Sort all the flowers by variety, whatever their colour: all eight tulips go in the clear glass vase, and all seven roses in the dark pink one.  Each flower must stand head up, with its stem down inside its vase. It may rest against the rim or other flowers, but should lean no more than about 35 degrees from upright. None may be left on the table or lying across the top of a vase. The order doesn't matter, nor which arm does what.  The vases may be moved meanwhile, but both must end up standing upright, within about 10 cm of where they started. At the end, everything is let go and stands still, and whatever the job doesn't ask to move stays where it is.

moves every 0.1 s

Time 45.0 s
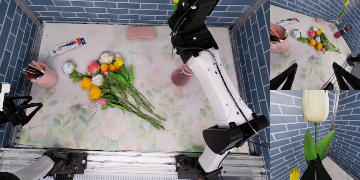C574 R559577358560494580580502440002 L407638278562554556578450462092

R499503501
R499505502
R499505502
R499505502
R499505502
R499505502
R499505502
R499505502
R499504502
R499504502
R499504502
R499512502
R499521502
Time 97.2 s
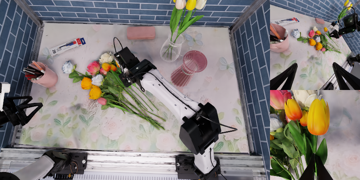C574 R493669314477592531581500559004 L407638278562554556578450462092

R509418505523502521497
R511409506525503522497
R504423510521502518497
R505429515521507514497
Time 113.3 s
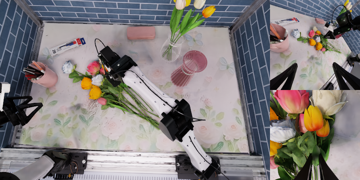C574 R479675314481596522574499568016 L407638278562554556578450462092

R504516508
R505516507
R505516506
R503516505
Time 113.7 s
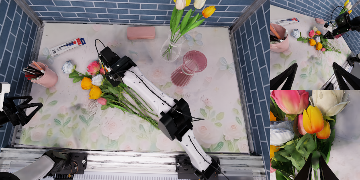C574 R478676314481596523574499568016 L407638278562554556578450462092

R501516503
R500514503
R500511503
R501507504
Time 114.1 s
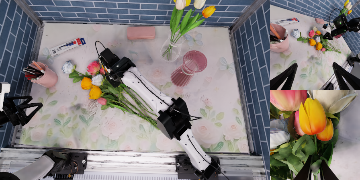C574 R478680314482596521574499568016 L407638278562554556578450462092

R501503505
R502501506
R502501506
R501501506
R501501504
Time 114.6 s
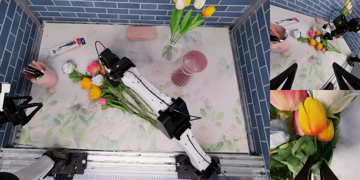C574 R478680314482596521574499568016 L407638278562554556578450462092

R500501503
R500501502
R501502501
hold
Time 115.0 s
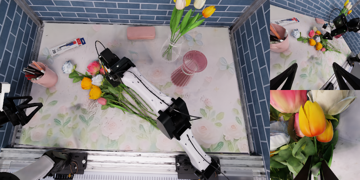C574 R478680315482596522574499567016 L407638278562554556578450462092

R501502500
hold
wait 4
R501500500500500500485
R501500500500500500485
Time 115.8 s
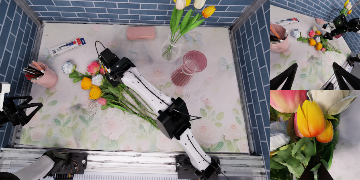C574 R478680315482596522574499567005 L407638278562554556578450462092

R502484499504500504500
R503468498507500507500
R506446495512500513500
R504425496517500518500
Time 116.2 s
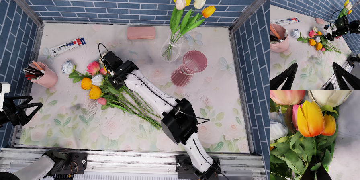C574 R482679311480595524575499566001 L407638278562554556578450462092

R498428502517500518500
R494417506521500522500
R497418504522500523500
R508420497521502521500
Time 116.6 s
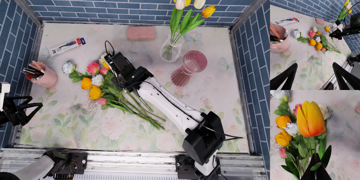C574 R484661309467586538575499566001 L407638278562554556578450462092

R511411499523504522500
R504425506520503518500
R508431513520508514500
R513439519519514509500
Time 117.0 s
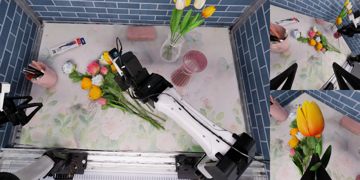C574 R486643310457573553578499563001 L407638278562554556578450462092

R523442520518520506500
R528436521520523506500
R530430521521524507500
R530426522522525507500
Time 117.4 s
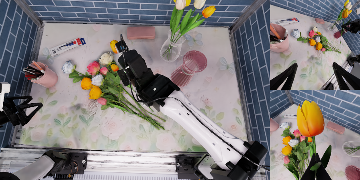C574 R493633315469565569588492546001 L407638278562554556578450462092

R531424522523525507500
R532422523523525507500
R525433516519519507500
R527431515520519507500
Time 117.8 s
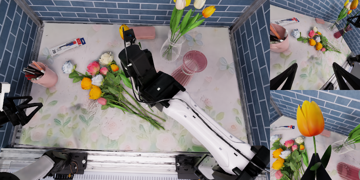C574 R500622322484554582595487527001 L407638278562554556578450462092

R531430517520520507500
R538425521522523507500
R532434516519519507500
R534438516519520507500
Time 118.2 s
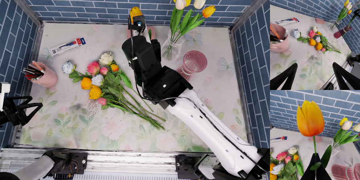C574 R508609327498542591599485508001 L407638278562554556578450462092

R537441518519520506500
R543436522521523506500
R549434528522525506500
R550439529521526505500
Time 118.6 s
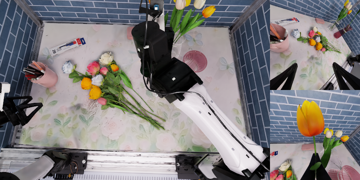C574 R520595335516527595598490486001 L407638278562554556578450462092

R551444530520525503500
R552447529520525502500
R549450525518522502500
R545452521517520502500
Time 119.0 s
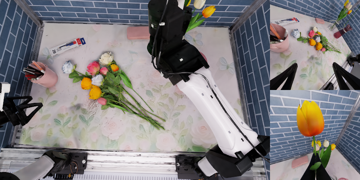C574 R534584346538513592593494463001 L407638278562554556578450462092

R539455517516518502500
R537461517515516502500
R534467517513514502500
R531473516511512501500
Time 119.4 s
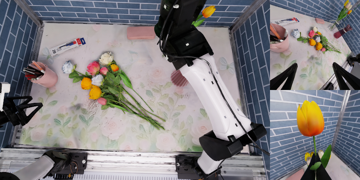C574 R545577353551504586586500449001 L407638278562554556578450462092

R523477510509509501500
R517482508507507501500
R513485506506505501500
R512487506506504501500
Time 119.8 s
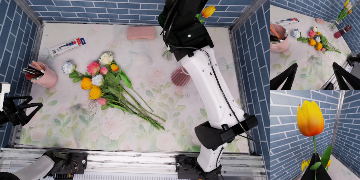C574 R550575358556500583583503444001 L407638278562554556578450462092

R512490505505503501500
R511489504505503501500
R509487503505502501500
R507486503505502501500
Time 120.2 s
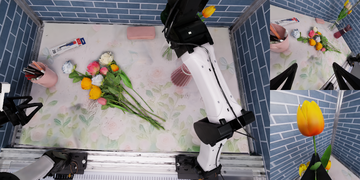C574 R553577361558500581581503442001 L407638278562554556578450462092

R507487503505501501500
R507488503504501501500
R505489500503501500500
R503488499503500500500
